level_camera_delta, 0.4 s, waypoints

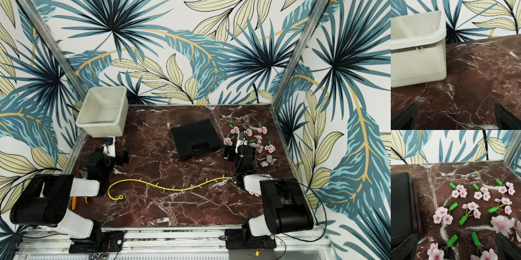R 214 783 491, 8 41 91, 100 -1 -8, 94. L -370 784 481, 2 30 95, 99 9 -5, 94. Camera 880, 1 80 60, 100 -1 0

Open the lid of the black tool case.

R460486509501480500500 L563479521519537520491
